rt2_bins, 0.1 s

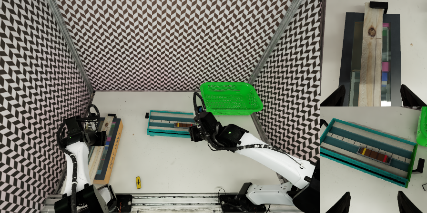R 281 -100 213, 65 17 -74, 26 -96 1, 62. L 270 385 161, 57 -3 -82, -4 -100 1, 74. Camera -129 80 883, 63 -1 -77, -1 -100 1

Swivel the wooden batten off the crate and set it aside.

0 128 128 128 128 128 128 86 127 129 126 128 130 128 52
